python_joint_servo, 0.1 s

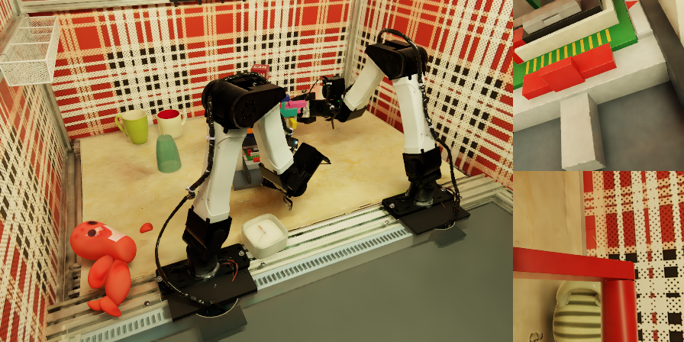R joints 9 117 53 50 -25 -84, 507 -163 100, 82 52 -24, 31 -5 95, 44. L joints -71 107 36 22 -56 -18, 242 26 35, 89 -8 -45, -27 -88 -38, 30. Camera -517 394 640, 75 -32 -58, -39 -92 0
right.servo_j([0.150, 2.050, 0.922, 0.877, -0.434, -1.460])
right.gripper.move(0.044)
left.servo_j([-1.237, 1.875, 0.626, 0.383, -0.981, -0.321])
left.gripper.move(0.030)

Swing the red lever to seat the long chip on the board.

right.servo_j([0.132, 1.987, 0.862, 0.905, -0.468, -1.467])
left.servo_j([-1.272, 1.830, 0.607, 0.310, -1.019, -0.377])
